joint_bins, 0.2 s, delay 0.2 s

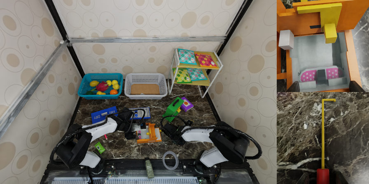R joints 47 87 28 -29 46 89, 217 -253 17, 52 -48 -71, -69 -72 -1, 38. L joints -35 83 40 -25 29 51, 191 66 60, -2 -59 -81, -100 3 1, 65. Camera -122 65 875, 64 0 -77, 0 -100 0

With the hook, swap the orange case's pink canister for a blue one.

128 129 128 128 128 128 0 128 128 128 128 128 128 180
